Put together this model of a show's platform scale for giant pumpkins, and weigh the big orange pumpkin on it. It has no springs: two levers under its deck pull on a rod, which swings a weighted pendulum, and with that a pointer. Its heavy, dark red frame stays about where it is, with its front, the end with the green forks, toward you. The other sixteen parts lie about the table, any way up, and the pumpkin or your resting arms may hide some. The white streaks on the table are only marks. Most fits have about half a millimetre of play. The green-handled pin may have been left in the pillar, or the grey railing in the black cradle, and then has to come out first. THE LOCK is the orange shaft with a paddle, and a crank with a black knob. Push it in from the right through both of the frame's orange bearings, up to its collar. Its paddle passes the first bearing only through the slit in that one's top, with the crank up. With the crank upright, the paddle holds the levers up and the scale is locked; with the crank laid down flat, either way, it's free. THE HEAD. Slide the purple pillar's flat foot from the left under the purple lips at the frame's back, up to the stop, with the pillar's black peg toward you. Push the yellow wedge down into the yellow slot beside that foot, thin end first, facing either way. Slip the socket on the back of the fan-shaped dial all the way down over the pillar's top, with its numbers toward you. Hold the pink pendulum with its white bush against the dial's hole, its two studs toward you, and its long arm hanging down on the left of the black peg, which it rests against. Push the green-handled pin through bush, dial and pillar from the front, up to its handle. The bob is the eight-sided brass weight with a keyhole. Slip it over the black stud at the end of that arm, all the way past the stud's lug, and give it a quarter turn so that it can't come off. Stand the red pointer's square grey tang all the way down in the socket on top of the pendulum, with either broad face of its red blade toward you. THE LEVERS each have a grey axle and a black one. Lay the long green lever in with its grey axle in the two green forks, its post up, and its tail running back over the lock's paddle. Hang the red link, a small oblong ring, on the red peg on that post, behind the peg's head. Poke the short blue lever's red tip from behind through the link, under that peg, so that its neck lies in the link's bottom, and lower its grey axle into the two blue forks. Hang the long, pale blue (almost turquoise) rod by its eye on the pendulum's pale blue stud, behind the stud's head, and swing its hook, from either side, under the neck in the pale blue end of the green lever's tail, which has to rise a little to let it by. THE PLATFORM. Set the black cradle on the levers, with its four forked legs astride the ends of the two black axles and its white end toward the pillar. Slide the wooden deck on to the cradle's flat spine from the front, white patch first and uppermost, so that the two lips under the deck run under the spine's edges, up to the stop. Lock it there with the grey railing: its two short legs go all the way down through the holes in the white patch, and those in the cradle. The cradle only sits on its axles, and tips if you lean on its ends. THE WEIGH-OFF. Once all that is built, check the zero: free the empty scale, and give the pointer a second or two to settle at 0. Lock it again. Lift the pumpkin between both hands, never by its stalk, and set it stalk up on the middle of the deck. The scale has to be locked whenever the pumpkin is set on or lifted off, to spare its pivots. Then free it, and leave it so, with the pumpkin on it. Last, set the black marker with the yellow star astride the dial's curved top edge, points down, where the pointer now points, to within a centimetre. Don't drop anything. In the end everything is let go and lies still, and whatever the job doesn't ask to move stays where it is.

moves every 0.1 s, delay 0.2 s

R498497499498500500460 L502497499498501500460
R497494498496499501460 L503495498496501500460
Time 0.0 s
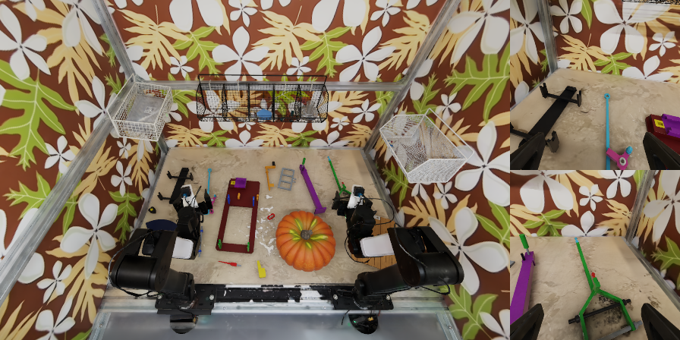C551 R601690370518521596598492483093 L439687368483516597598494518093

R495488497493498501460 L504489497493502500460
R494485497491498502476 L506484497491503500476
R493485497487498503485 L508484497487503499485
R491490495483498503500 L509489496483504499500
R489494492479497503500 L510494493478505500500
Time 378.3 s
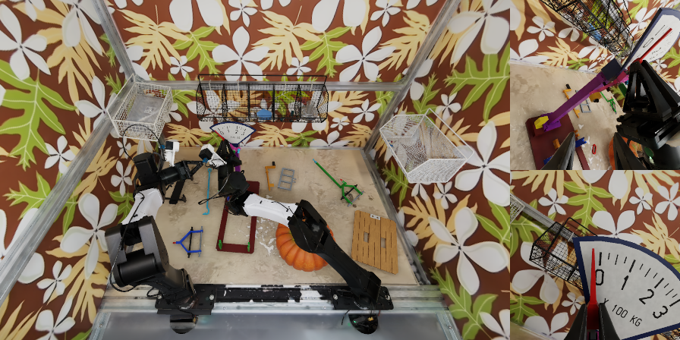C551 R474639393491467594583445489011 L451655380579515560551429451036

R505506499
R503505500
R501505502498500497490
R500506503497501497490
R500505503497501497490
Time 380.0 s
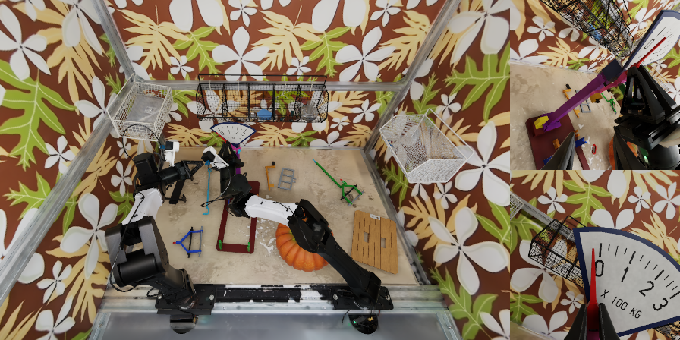C551 R476640393491466593583446488012 L451655380579515560551429451036

R500491497503499503500
R500487494504498504500
R499485493505498505500
R499486494505498505500
R500486494505498504500
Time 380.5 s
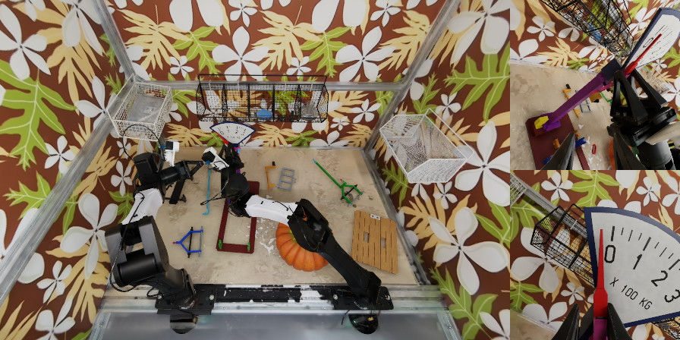C551 R476644395492470595580441489025 L451655380579515560551429451036

R500487496504498504500
R499490497503498502500
R499493498
R499494499
R499495499
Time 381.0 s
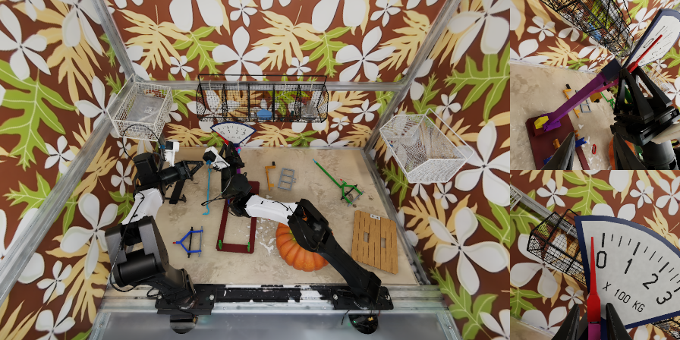C551 R477641394492467594583445488025 L451655380579515560551429451036

R500496500
R500497500
R500497500
R500497500
hold
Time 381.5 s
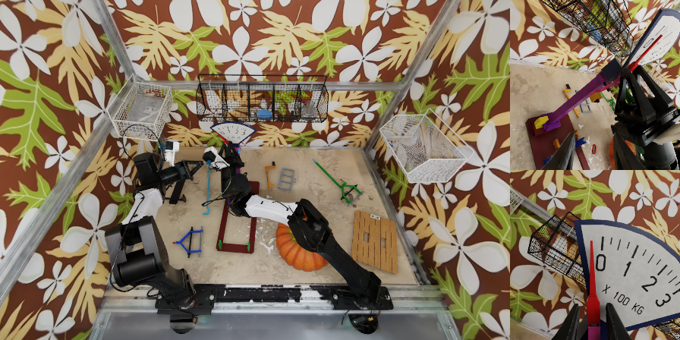C551 R476641394491466594583445488025 L451655380579515560551429451036

hold
hold
hold
R499502491 L501500500500500500492
R498504482 L502500500500500500492
R499506475500499500500 L502500500500500500495
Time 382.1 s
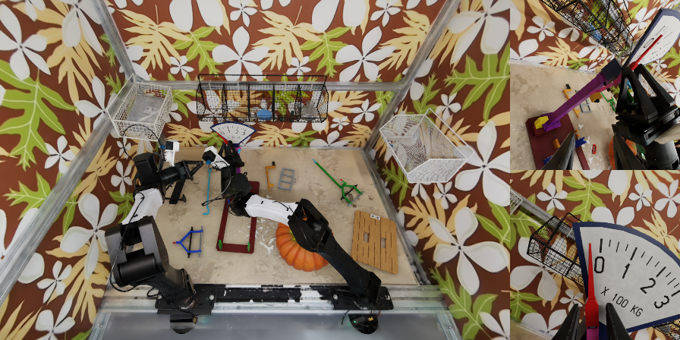C551 R476640394491466594583445488025 L451655380579515560551429451033

R500506469
R504494470501500503500 L497493496500498502500
R503490471 L493486492500496505500
R511476475499502502500 L495477483499493510500
R520464479498503500500 L498467477500491514500
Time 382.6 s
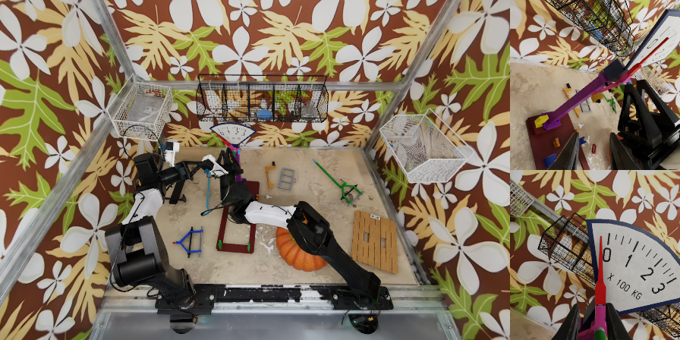C551 R474643385488467593581443490025 L451656379578516560551428453029

R531457486498505500500 L504466474499488518500
R535458491497505499500 L509474473497487520500
R538468494496505497500 L517489476494485520500
R538480496494505494500 L521499480493484520500
R527493499494504494500 L512504487493487516500
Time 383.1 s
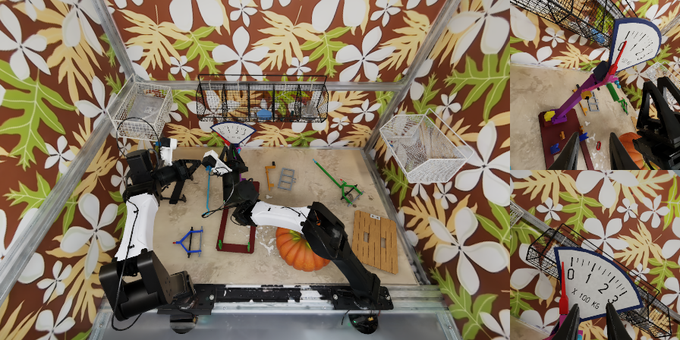C551 R482627378490467594582443489025 L454643370565529570570441459029

R531494503493504494500 L509507492494486514500
R535495504493504494500 L510510496495486514500
R540494504492504494500 L517507495496487514500
R545489507492504497500 L520509496498486513500
R545490509492504498500 L517513500498484513500
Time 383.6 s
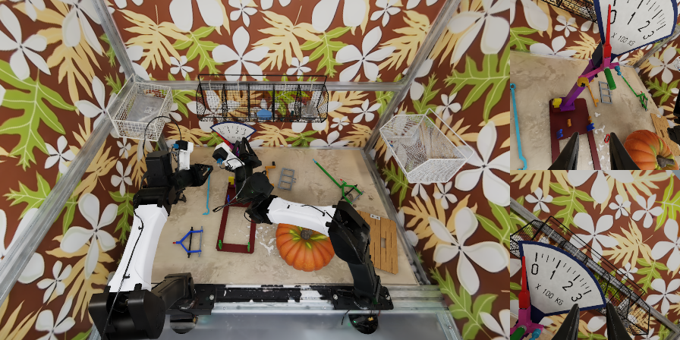C551 R494621378491473596576436489025 L466645365552545573583454469029

R543496511492503497500 L516517502497484512500
R539504516491502496500 L516520507498483512500
R536510520491501496500 L517524511498482513500
R533512522490501496500 L519527514498482513500
R529514526491500497500 L518527517500483512500
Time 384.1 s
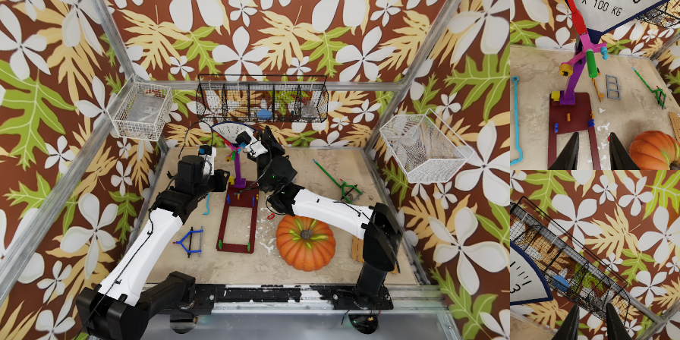C551 R513613383496480598574434489025 L479652363537554575592467478029

R526515529491500498500 L516524519502483511500
R523514532492500499500 L517522520503484510500
R518512535494499500500 L518523521503485509500
R513510538495499502500 L519521522503486508500
R507515541495499501500 L520516524504487507500
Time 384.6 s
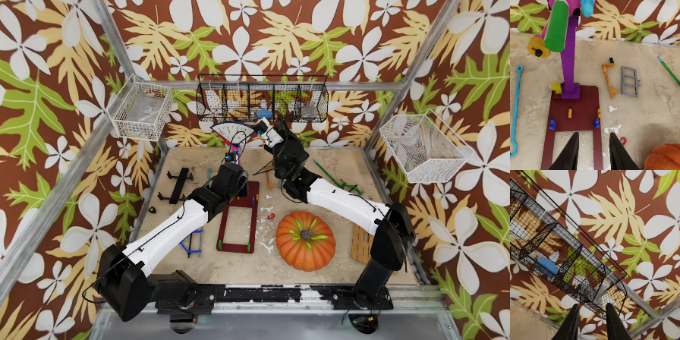C551 R526615395499489599570429493025 L491667367518563575598483491029

R500524543494499500500 L521512526505488506500
R496527543494498499500 L522512527506489506500
R496525541495498500500 L521515526505489506500
R496520535497499501500 L520518526505490506500
R496517528 L520519526504491505500
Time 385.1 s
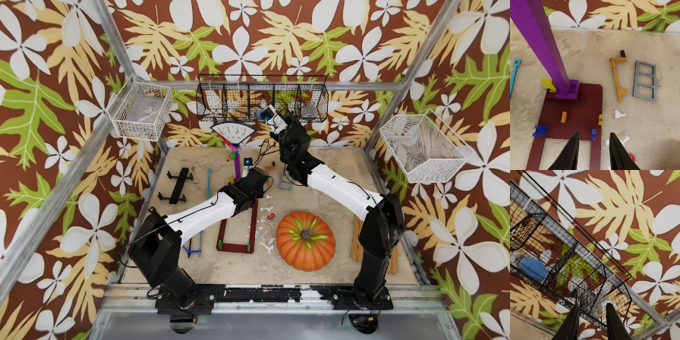C551 R528618411500493600570429495025 L500680374503565576600495500029

R495515524 L519519526504492505500
R496513516 L518520528504493503500
R498511511 L518521529505494501500
R500510506 L517523529505495500500
R499509505 L517524530504496500500
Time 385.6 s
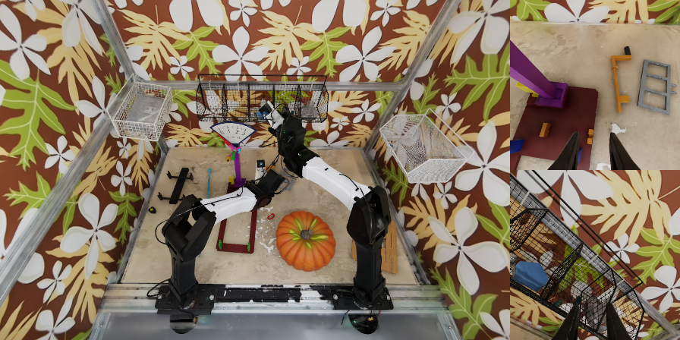C551 R527621419499494600570429497025 L508692383494565576600501506029

R500509505 L517524531504497499500
R500509505 L516522531504497499500
R500508505 L511513523504497499500
R500506504 L508511522504497500500
R500502502 L506510521503498500500
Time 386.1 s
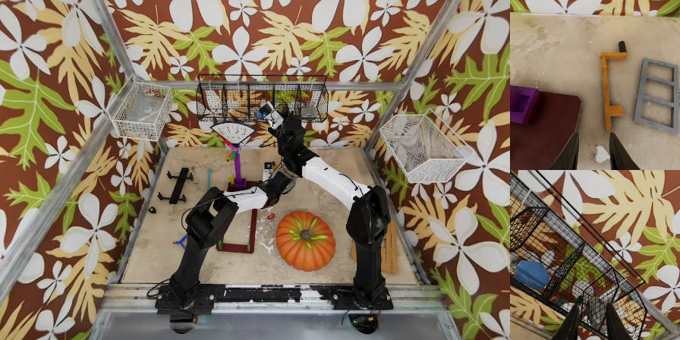C551 R527623419499495600571429497025 L516705391494565576600501507029

R501498500 L506511522503498500500
R501496499 L504513519502498501500
R501496499 L503512516
R501496499 L502508514
R501497499 L501506514
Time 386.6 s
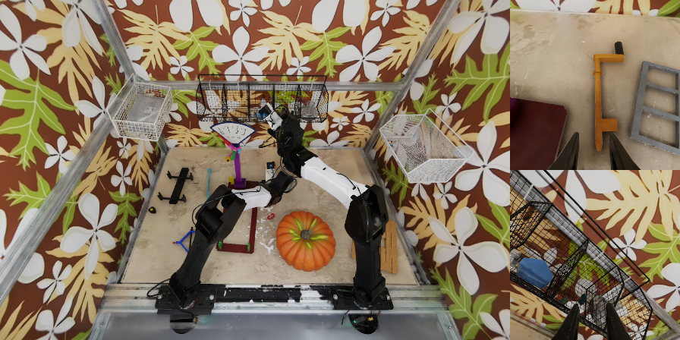C551 R527624420499496600571429498025 L518710396494563577600500508029

R501497499 L499505514
R501498499 L499506514
L499507513
L500507511
L500505509
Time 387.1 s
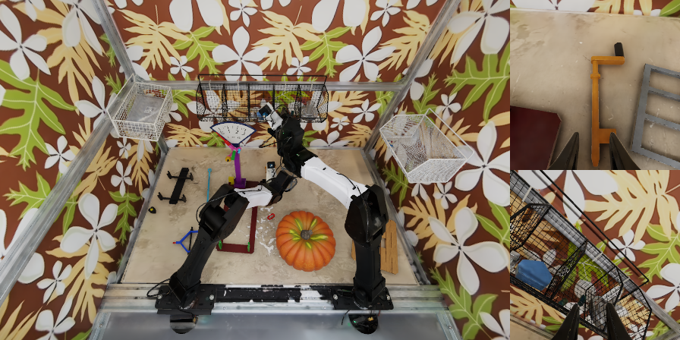C551 R527624420499495600571430497025 L519712399493563578600500509029

L500503507
L500502506
L500501506
L499502505
L498502502
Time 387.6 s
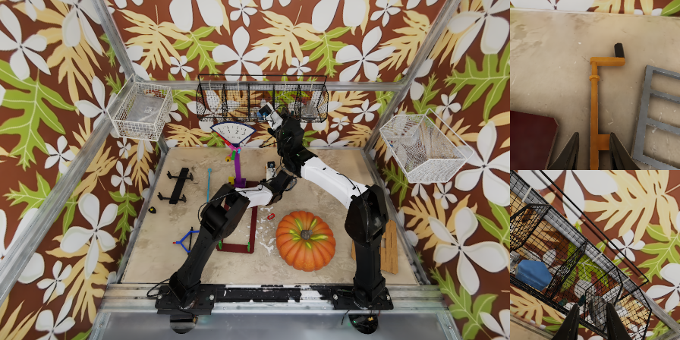C551 R527623420499495600571430497025 L519713401493562578600500509029

L498501501
hold
hold
L499505505
L499508510
L499510511
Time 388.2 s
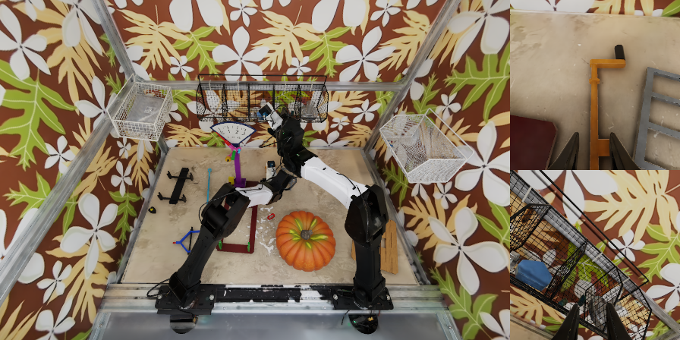C551 R527623420499495600571430497025 L519713402493562578600500509029

L498509510
L500506509
L502504509
L503503508
L502504507
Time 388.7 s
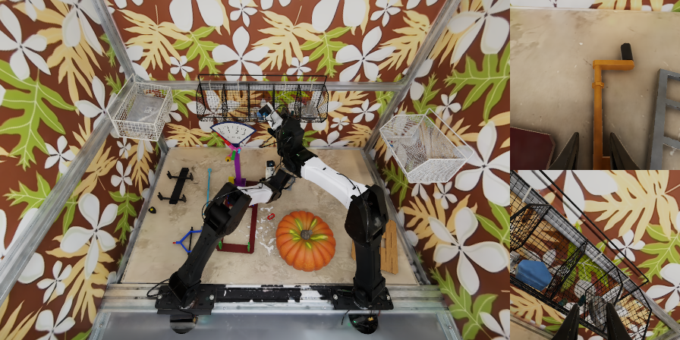C551 R527623420499495600571430497025 L518717406491562578599502510029

L502505507
L502504506
L503502504
L503500502
L504499501
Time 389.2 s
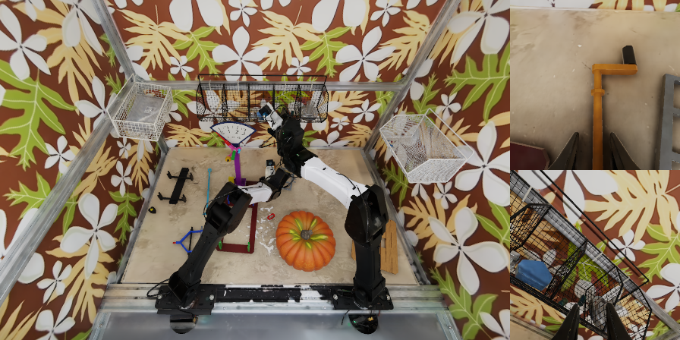C551 R527624420499495600571430497025 L517719409491562578599502510029

L503499500
L503499500
L503500500
hold
hold
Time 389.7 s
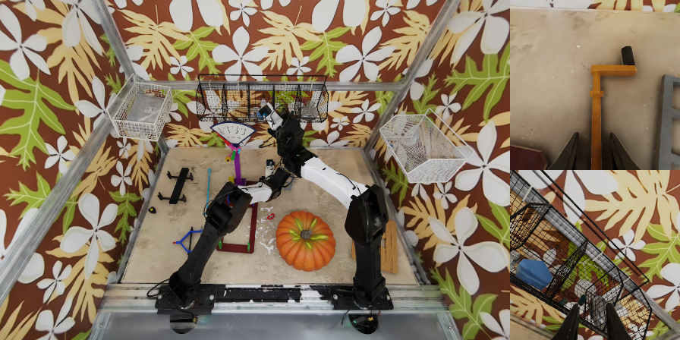C551 R527624420499495600571430497025 L518719409492562578600501509029

hold
L500500500500500500471
L500500499500500501471
L500500500500500501490
L500500499500500501493
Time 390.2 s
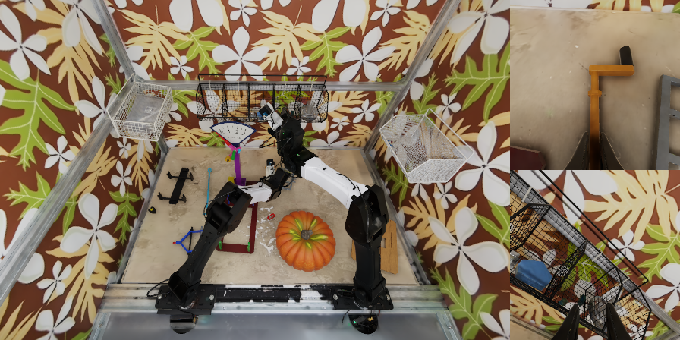C551 R527623420499495600571430497025 L518719409492562578600501509009

L500500500500500501493
L499500500500500500493
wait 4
R499498497502497498500 L501492498
R499496494504494496500 L503484497
R499493487508489493500 L499474493499502501493
R497486482512485492500 L494465491498503502493
R495482478515483492500 L490455482497508503493
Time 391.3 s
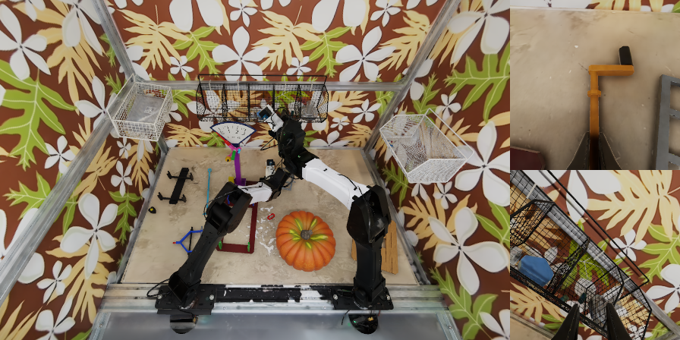C551 R528625418495495600568427499025 L518719409492563578600501509008

R492479477516483493500 L489447475497512503493
R491480478515484494500 L490447472497513503493
R490483477514485493500 L490449472498515503493
R491486477513486493500 L489454471497515504493
R492488475513486493500 L487458467496516505493
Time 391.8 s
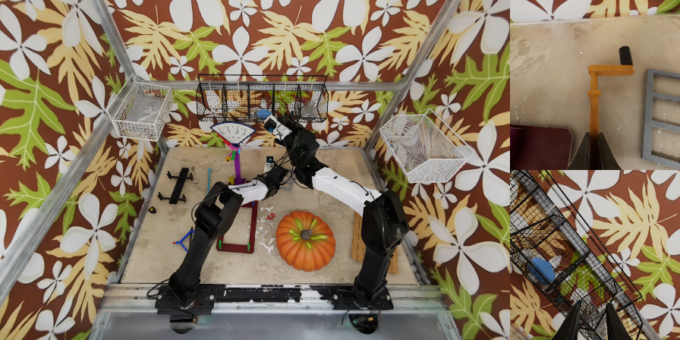C551 R528623410476483596560420501025 L516704401499565576600506497008

R493489482510489495500 L490468477497512504493
R494489481510489495500 L490467476498513503493
R493490479510489495500 L489467474497514504493
R494494474510487493500 L486464467497516504493
R494494481508490495500 L490467475498512502493
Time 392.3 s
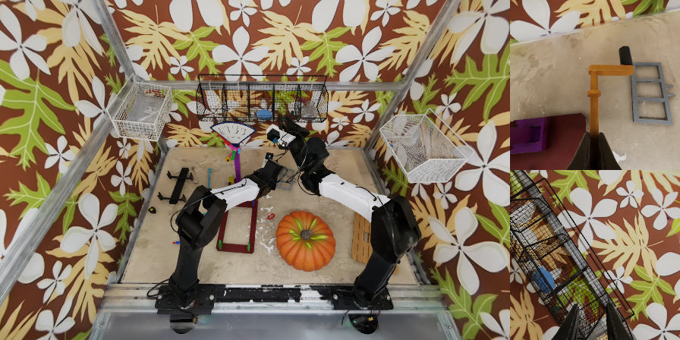C551 R527620403462476589554416500025 L512693392507568573597511480008

R494494480509490495500 L490466475499512502493
R493495477509489495500 L489468472498513503493
R493499473510488493500 L485467466498516504493
R494497480508490495500 L488471473498512503493
R495495479509490495500 L489469473499513502493
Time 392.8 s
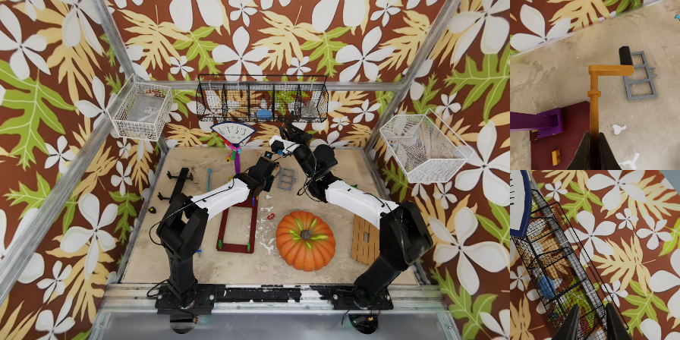C551 R526620394450471581548412499025 L508682384516570570593514465008

R494497476509489494500 L489470471499514503493
R494501472509488492500 L487466466499516504493
R494499479507491494500 L489471472500513502493
R494499478508490494500 L489471471500513502493
R494501476508489494500 L488473469499515503493
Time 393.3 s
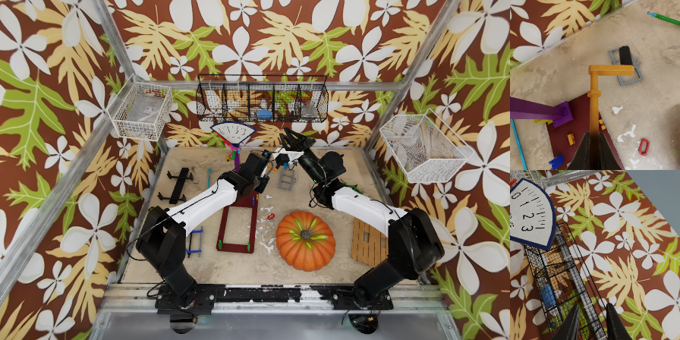C551 R525618384438468571542409495025 L505669376525569568585517451008

R494505473508488492500 L486470464499517503493
R494503480506491494500 L489473471500513502493
R494502479507490494500 L490469471501513501493
R494504477508489494500 L491467470502515501493
R494508474508488492500 L489461466502517501493
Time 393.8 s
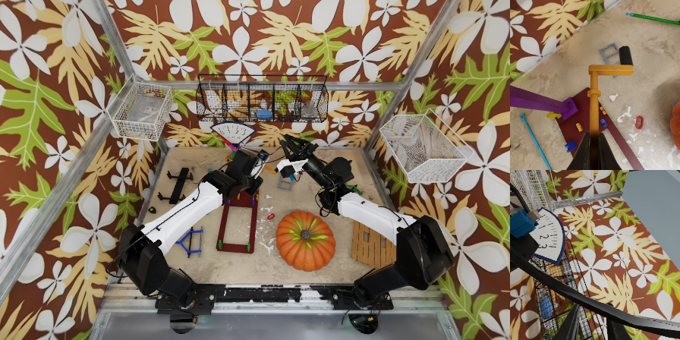C551 R524617376428466560537407491025 L501661367532571563576521439008

R495506480506491494500 L491463473503513499493
R494504480507490494500 L492461471504514499493
R494505478507490493500 L491464469503515500493
R495509476507488492500 L489462464503517501493
R495508482505491493500 L491467471503514499493
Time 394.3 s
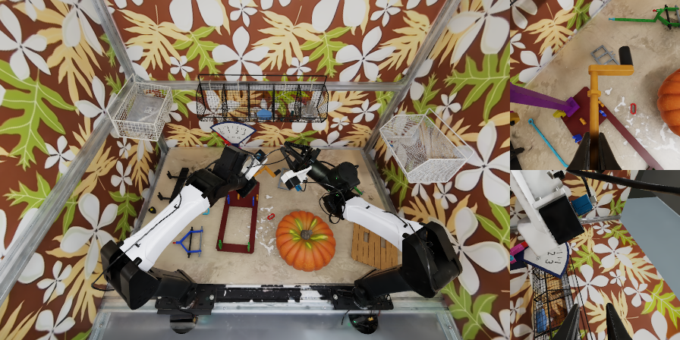C551 R524618367419466548532406486025 L498650359540570559565524428008

R495508482506491493500 L491465469504514499493
R494510481506490493500 L490466466504516500493
R495513478507488492500 L489462463504517500493
R495510485505491493500 L491468469504514499493
R495510485505490493500 L491468466504515499493
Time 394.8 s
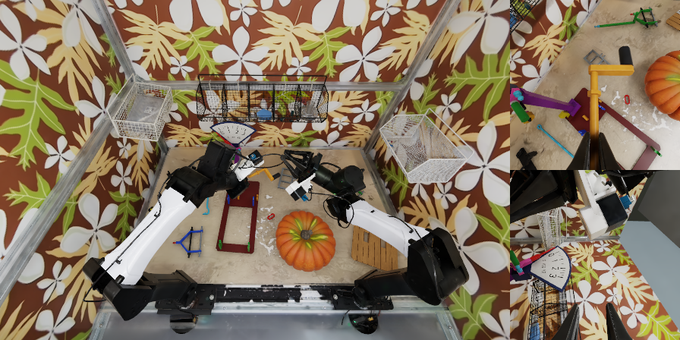C551 R523619358412468534527406481025 L494638351547568555552529420008

R495511483506489492500 L491470464504516500493
R495512482506488491500 L490467463504516499493
R494514480508486490500 L490465462505516499493
R494515479509485489500 L491469463505515498493
R494514485507488490500 L494479470503512499493
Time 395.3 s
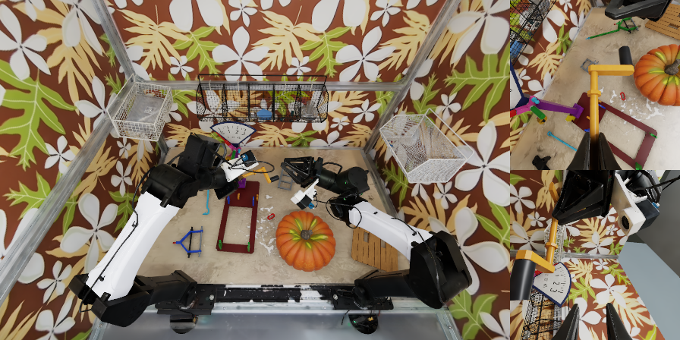C551 R522620351406473519522406474025 L490626343555565552540535415008

R494513488507488491500 L496490477501509499493
R494511489507487490500 L499495483499506499493
R491509491505489492500 L499496486499504498493
R488508494503491493500 L500494488500503497493
R489509498499494495500 L500494489500503497493
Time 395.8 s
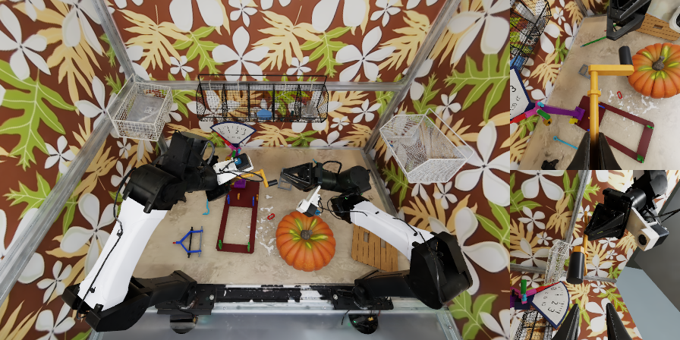C551 R522622344402481501518408464025 L489623339558565549532537413008

R488509502497496496500 L500494491500502497493
R486507504496498497500 L499495493
R484505505496498498500 L500496496
R483505507496499498500 L500498499
R483505510496500498500
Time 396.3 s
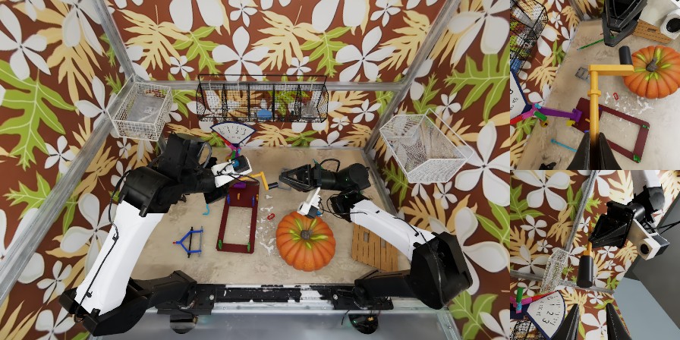C551 R520622341402483496517409462025 L489621336561563547531536412008

R485505511495501498500
R488505512495502498500
R491506512495503498500
R492506512495502498500
R492505512495502499500
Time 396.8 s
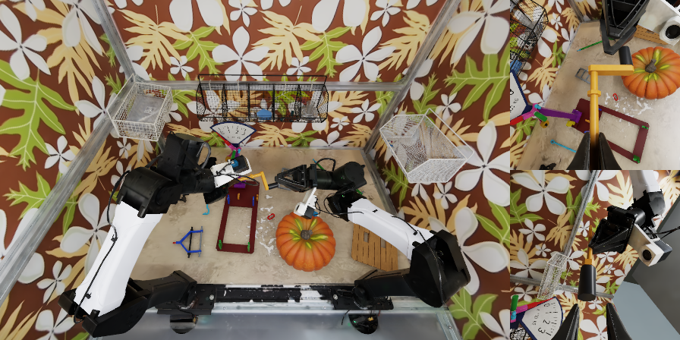C551 R517622340401484494517409462025 L489621336561563547530536412008

R493505511495502499500
R494505510495502499500
R496504506496501499500
R498501503
hold
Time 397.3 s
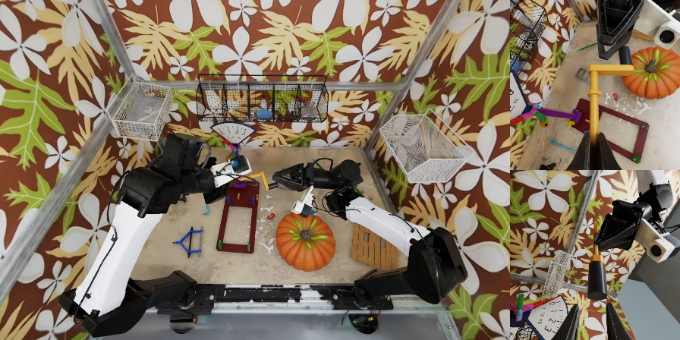C551 R515624343401485497515408465025 L489621336561563547530536412008

hold
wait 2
R495499498500498501500
R491497496500497502500
R491497496500497502500
R492495497
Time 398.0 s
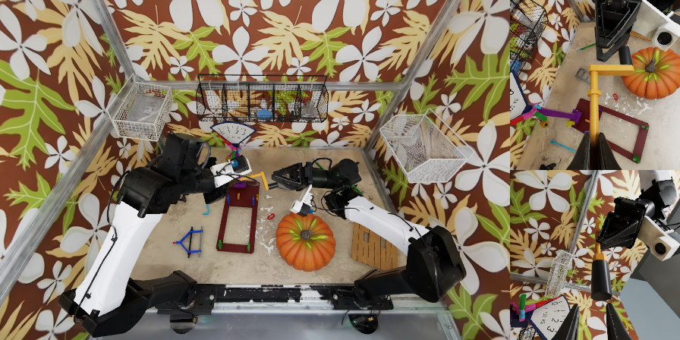C551 R514624343401485496516407467025 L489621336561563547531536412008

R493494499
R493493499
R493496500
R493498500
R492499501
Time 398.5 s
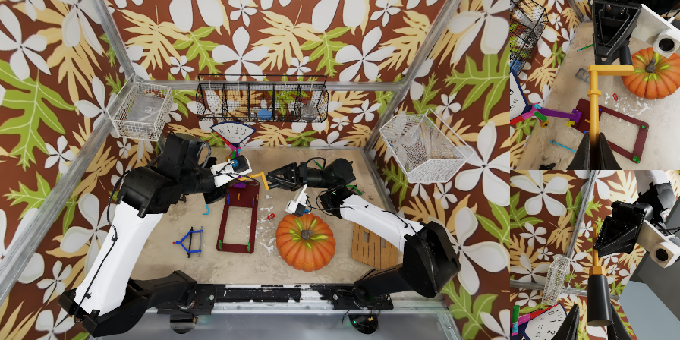C551 R510623342402483494518407467025 L489621336561563547531536412008

R494499501
R497500502
hold
hold
hold
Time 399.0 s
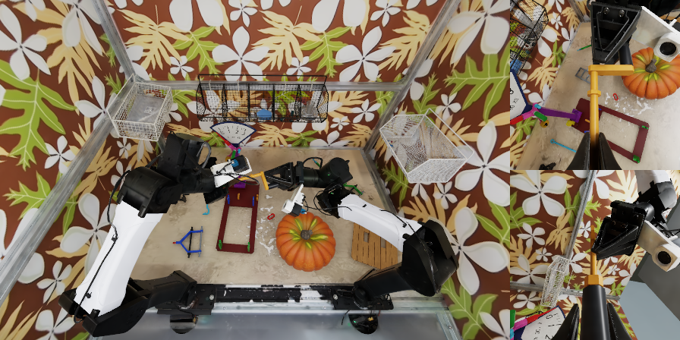C551 R508622342402483494518407468025 L489621336561563547531536412008

R500500501502501501474
R500500501501501501475
R501501501501501500489
R501501500501501500489
R501501500501501500489
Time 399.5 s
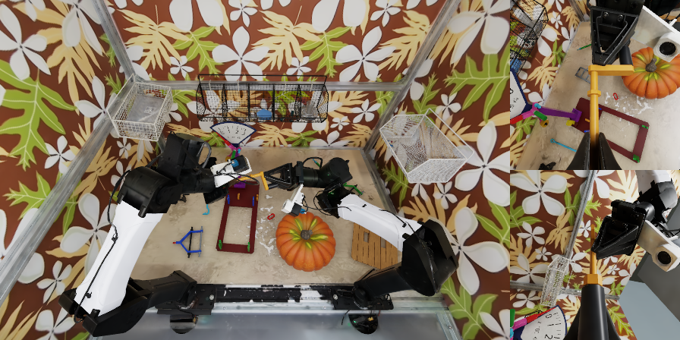C551 R508622342402483494518407467012 L489621336561564547531536412008

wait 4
L500500500501501500514
L500500500501501500513
L501500500501501500511
L501500499
R501499498
R500498498
R500498498
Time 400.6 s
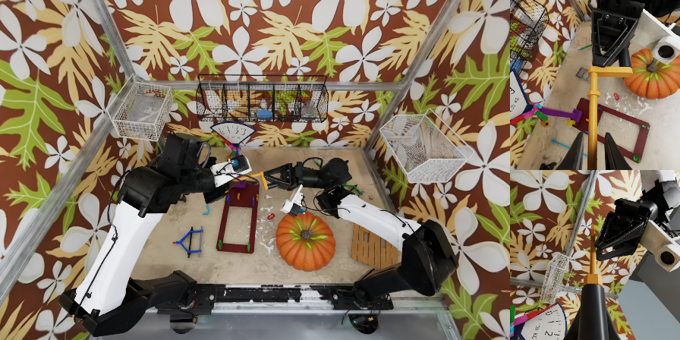C551 R508623343402483496517408465012 L489621336561563548531536412020

R500498497
R501498498
R501498498
R500498498
R500498498
R500498498
R500498498
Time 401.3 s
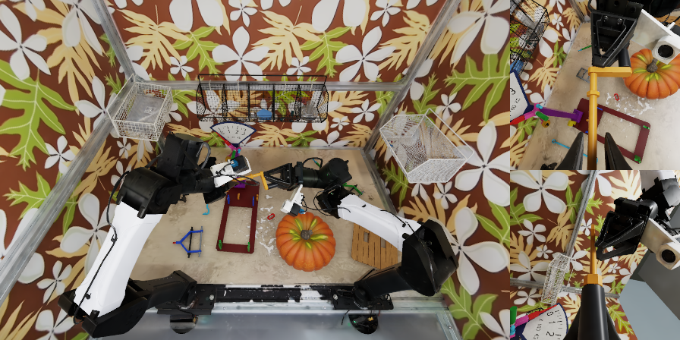C551 R508623343401483496517407466012 L489621336561563548531537412020

R500498498
R500499499
hold
hold
hold
hold
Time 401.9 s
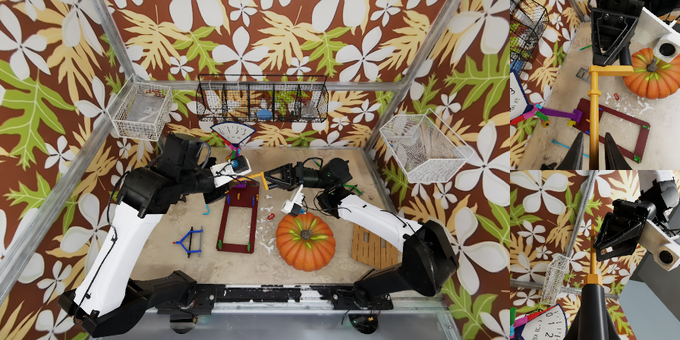C551 R508623342402483495517407466012 L489621336561563548531537412020

R504505508496501498490 L491492494
R508511514491502496490 L483483487
R511521523485502493490 L477477482
R513530530480503491490 L477476478
R512537532476503490490 L485491482496502501500
R509543533473502489490 L493503488494502502500
R504534524479501492490 L499509493493502502500
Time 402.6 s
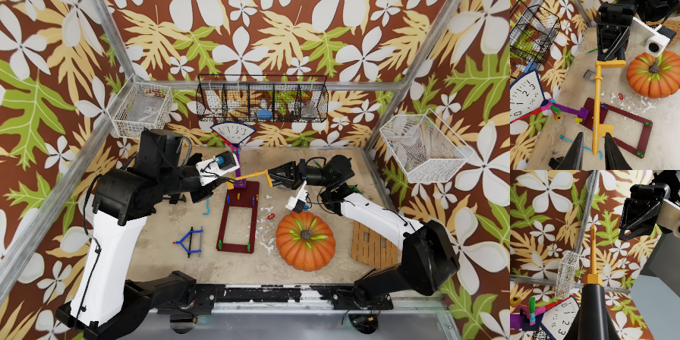C551 R513628349401489500510403479012 L481611332562559552533541415020

R506533523479501492490 L500507496495501502500
R508534524478502493490 L500504497496500501500
R507527521482502494490 L499502497
R508533522480502494490 L499501498
R509536522478502494490
